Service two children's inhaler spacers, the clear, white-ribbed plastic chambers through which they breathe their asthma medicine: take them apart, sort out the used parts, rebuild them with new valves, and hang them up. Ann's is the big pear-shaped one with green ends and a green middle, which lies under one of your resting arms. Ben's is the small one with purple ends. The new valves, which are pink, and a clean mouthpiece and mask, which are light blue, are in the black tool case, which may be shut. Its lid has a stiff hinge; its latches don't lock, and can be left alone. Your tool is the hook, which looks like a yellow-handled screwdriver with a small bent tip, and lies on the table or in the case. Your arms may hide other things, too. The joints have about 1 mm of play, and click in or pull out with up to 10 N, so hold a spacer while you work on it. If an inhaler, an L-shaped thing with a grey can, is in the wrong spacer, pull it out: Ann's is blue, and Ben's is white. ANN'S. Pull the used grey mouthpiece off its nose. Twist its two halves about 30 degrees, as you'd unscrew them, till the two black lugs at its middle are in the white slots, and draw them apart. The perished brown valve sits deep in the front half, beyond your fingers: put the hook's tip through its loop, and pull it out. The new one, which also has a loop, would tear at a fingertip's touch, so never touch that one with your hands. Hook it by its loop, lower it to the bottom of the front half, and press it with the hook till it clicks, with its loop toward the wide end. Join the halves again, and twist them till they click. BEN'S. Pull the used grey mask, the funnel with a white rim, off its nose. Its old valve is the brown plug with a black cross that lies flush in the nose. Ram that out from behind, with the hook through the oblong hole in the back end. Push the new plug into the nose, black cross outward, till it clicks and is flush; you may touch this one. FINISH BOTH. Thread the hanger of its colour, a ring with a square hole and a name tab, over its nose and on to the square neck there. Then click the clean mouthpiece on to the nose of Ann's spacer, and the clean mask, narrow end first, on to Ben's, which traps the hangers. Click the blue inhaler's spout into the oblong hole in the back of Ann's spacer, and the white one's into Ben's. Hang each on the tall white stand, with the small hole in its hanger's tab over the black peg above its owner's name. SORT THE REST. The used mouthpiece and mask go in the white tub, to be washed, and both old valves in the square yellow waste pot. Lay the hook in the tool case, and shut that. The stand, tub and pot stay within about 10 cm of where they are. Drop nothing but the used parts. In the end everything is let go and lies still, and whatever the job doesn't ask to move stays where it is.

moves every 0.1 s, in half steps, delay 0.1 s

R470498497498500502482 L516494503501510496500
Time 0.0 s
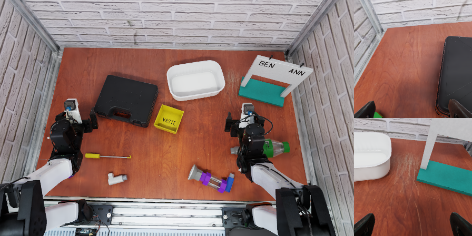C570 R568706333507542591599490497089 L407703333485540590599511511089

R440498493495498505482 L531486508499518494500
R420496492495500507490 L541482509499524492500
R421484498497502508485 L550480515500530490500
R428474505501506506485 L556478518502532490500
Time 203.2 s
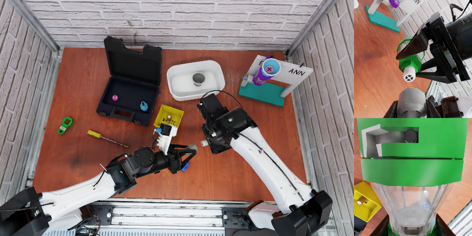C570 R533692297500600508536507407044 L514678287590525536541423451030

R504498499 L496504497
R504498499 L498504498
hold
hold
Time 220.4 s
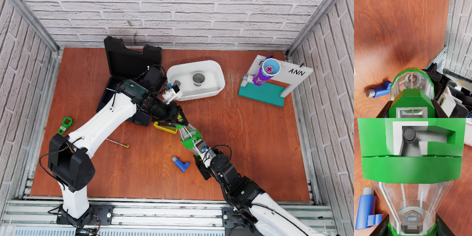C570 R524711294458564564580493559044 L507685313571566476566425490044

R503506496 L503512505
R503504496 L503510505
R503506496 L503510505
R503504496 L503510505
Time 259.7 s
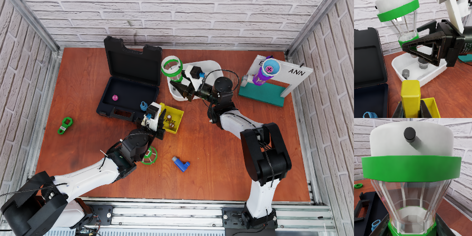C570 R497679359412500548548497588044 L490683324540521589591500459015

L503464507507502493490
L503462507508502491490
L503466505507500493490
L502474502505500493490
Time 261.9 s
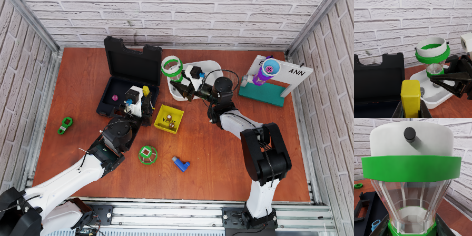C570 R497679359412500548548497588044 L474665333530512595595496470015

R486498501504508503490 L420536526490490508490
R471496503507518507490 L426538527490490508490
R460496505511524508490 L426540527490490508490
R457504502508526510490 L426540529493490507490
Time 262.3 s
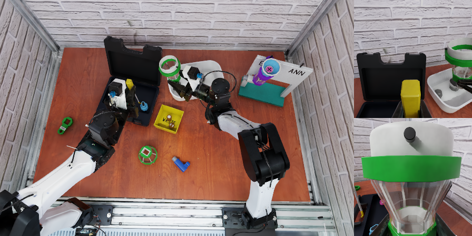C570 R492678358414496551551495586044 L461665340521513597598496479015

R461508503506528511490 L427544532493490507490
R471506505506528511490 L436544529493492507490
R465504504506528513490 L439548532491492506490
R459504501505530515490 L437546533491492506490
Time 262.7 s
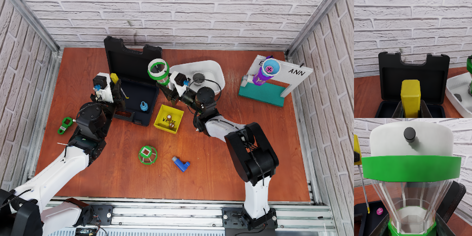C570 R484679357419492558558494581044 L449667345514514598599496486015

R469500503504526513490 L453538526493494505490
R463498503503526515490 L450532530495492505490
R460490507507530519490 L447524533497492504490
R453484504508526522490 L443522534499490504490
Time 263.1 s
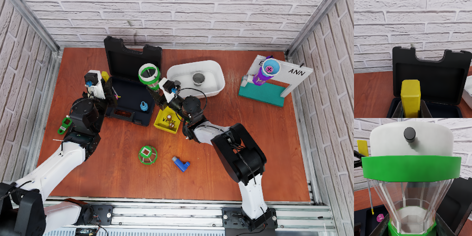C570 R474683355427488567568496574044 L439672350507517598600496493015

R450484497507520519490 L450520532499492504490
R460478497507516518490 L467518525499496504490
R477472504507514516490 L476516520499498504490
R494472509508512514490 L485522514
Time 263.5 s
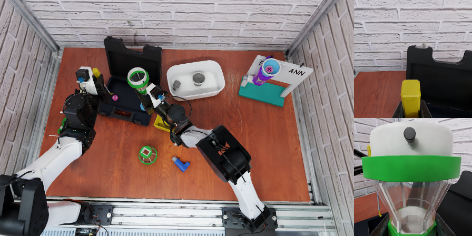C570 R464684353431483570572498570044 L431673354502517599600497498015

R504476511504510511490 L492530509
R508480510504508509490 L497534508
R507482507503504507490 L497538504
R505482507503502507490 L496542501
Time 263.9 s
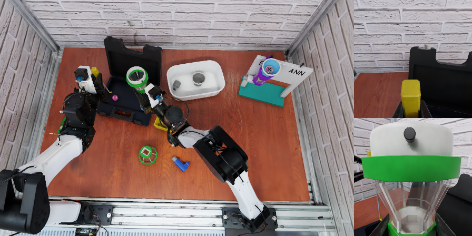C570 R465683353434480572574499567044 L430674356502515599600497498015

R503484505503502507490 L496546499495500503490
R503484505503502505490 L496552497493500503490
R503492505 L496550497493500503490
R502498502 L495542495493500503490
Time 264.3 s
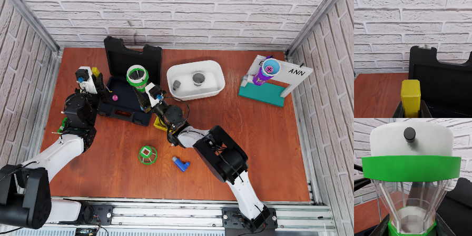C570 R465681354435478572574500567044 L430676356502514599600496498015

L495534495493500503490
L495534495493500505490
L497534495491500504490
L497536495491500504490
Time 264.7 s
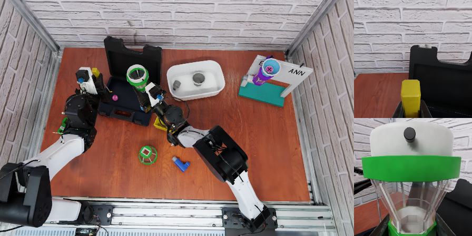C570 R465681354435478573574500567044 L430677356502513599600497498015

L497534495491500503490
L498526498493500503490
L498512498
hold
